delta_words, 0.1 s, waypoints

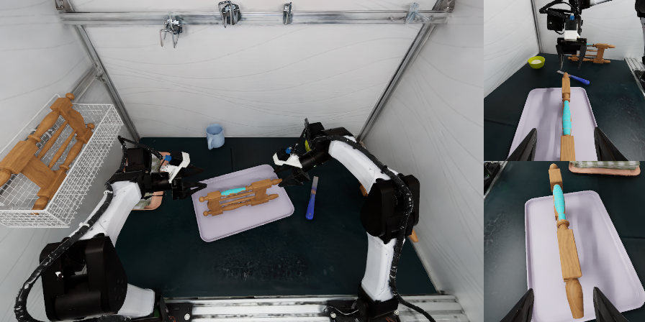R 136 624 446, -75 65 -11, -14 0 99, 57. L -127 552 392, 94 21 27, 27 1 -96, 57. Camera 795, 0 77 64, 100 0 0

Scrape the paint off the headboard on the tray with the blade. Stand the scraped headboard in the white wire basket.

R right 4 up 7 tipaway 2 cw 9 tipleft 2 open 1 L down 8 near 2 tipnear 1 open 1
